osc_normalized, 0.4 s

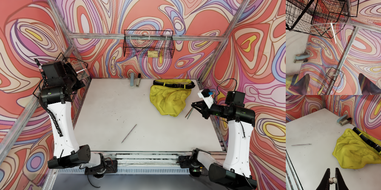R 240 -261 336, 61 61 -51, 70 -71 -1, 10. L 395 388 455, 89 16 -42, 36 32 88, 85. Camera -97 57 899, 60 -5 -80, -6 -100 1

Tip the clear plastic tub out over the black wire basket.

[0.000, 0.000, 0.000, 0.000, 0.000, 0.000, 1.00, 0.125, -0.421, -0.128, 0.751, -0.081, -0.208, -0.48]
